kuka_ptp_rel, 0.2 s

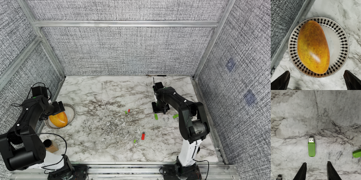R joints 15 106 75 -52 1 7, 351 -215 71, 13 -1 -99, 13 -99 3, 34. L joints 23 84 63 -46 -4 -8, 305 440 138, 33 21 -92, 52 -86 -1, 91. Camera -138 -56 893, 64 0 -77, 0 -100 0

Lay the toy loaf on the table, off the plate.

R: PTP_REL {A1 0.28, A2 3.02, A3 3.72, A4 -3.76, A5 -0.84, A6 -0.15}
R: GRIP(33.4)
L: PTP_REL {A1 1.04, A2 1.22, A3 1.67, A4 -2.10, A5 0.44, A6 0.09}
